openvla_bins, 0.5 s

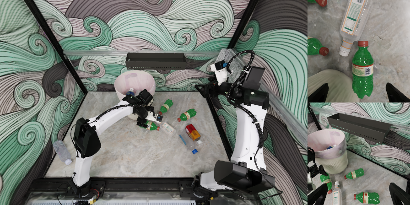R 246 -96 584, -53 -36 76, 82 -43 37, 94. L -30 114 783, 32 49 81, -33 86 -39, 93. Camera 801, 0 -65 -76

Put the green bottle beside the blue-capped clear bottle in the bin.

128 128 128 128 128 128 255 138 152 161 132 116 134 254
